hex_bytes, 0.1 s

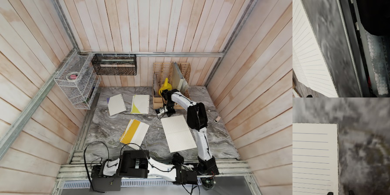R 196 854 510, 3 99 -12, -19 13 97, 17. L 209 859 184, 24 69 69, -24 73 -64, 57. Camera 884, 1 77 63, 100 -1 0

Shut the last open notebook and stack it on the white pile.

7FA7FF8188097F3800D3B8048017F97FA8067FF630
